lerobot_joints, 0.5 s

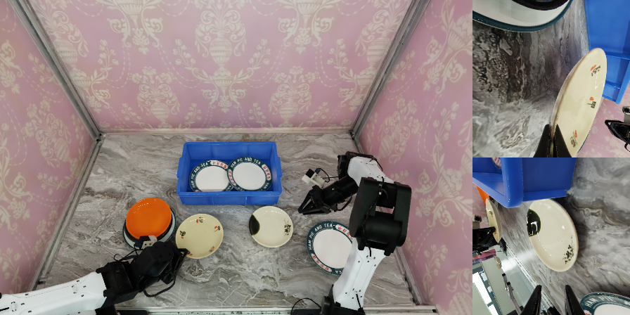R joints -14 114 81 -79 -41 -32, 304 -265 95, -13 71 -69, 11 -68 -72, 24. L joints -55 54 15 -6 -15 -105, 183 114 61, 60 -43 -67, 56 -38 74, 4. Camera -118 -49 887, 63 0 -78, 0 -100 -1
{"right_j1.pos": -13.9, "right_j2.pos": 113.5, "right_j3.pos": 80.7, "right_j4.pos": -79.4, "right_j5.pos": -40.9, "right_j6.pos": -32.3, "right_grip.pos": 26, "left_j1.pos": -55.3, "left_j2.pos": 54.2, "left_j3.pos": 15.3, "left_j4.pos": -5.7, "left_j5.pos": -15.4, "left_j6.pos": -104.7, "left_grip.pos": 4}

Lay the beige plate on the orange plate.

{"right_j1.pos": -13.9, "right_j2.pos": 113.5, "right_j3.pos": 80.7, "right_j4.pos": -79.4, "right_j5.pos": -40.9, "right_j6.pos": -32.3, "right_grip.pos": 26, "left_j1.pos": -20.9, "left_j2.pos": 30.3, "left_j3.pos": 25.6, "left_j4.pos": -37.1, "left_j5.pos": 9.7, "left_j6.pos": -82.0, "left_grip.pos": 0}
